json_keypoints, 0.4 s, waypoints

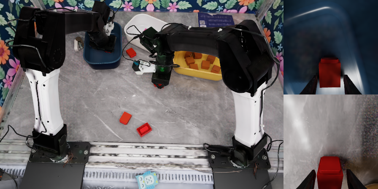R 297 -45 25, 0 0 -100, 98 -18 0, 53. L 466 195 21, 33 -7 -94, -23 -97 0, 46. Camera -133 20 693, 48 2 -88, 3 -100 0
{"right": {"points": [296.4, -45.5, 144.7, 261.0, -38.8, 24.6, 332.6, -51.6, 24.8]}, "left": {"points": [426.6, 204.1, 134.6, 458.3, 163.2, 21.4, 473.2, 227.6, 21.6]}}

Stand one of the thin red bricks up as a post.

{"right": {"points": [293.4, -42.6, 181.6, 257.5, -39.7, 61.3, 330.5, -48.5, 61.8]}, "left": {"points": [416.1, 209.7, 176.5, 447.4, 168.5, 63.1, 462.0, 234.2, 63.2]}}
